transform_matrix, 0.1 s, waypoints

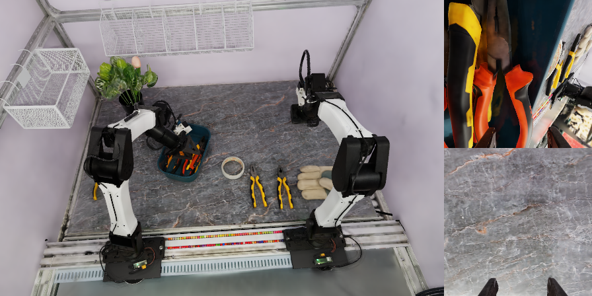R 418 -311 138, 48 0 -88, 0 -100 0, 40. L 313 101 83, -25 -72 -65, 0 -67 74, 40. Camera -178 8 898, 53 -2 -85, -6 -100 -1
right matrix: 0.878 -0.004 0.478 0.418 -0.005 -1.000 0.001 -0.311 0.478 -0.003 -0.878 0.138; gripper: 0.040
left matrix: 0.969 0.000 -0.248 0.313 -0.183 -0.674 -0.715 0.101 -0.168 0.739 -0.653 0.083; gripper: 0.040

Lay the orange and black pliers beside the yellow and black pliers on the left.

right matrix: 0.882 -0.001 0.471 0.417 -0.003 -1.000 0.003 -0.311 0.471 -0.005 -0.882 0.138
left matrix: 0.974 0.012 -0.225 0.307 -0.157 -0.678 -0.718 0.088 -0.161 0.735 -0.659 0.072
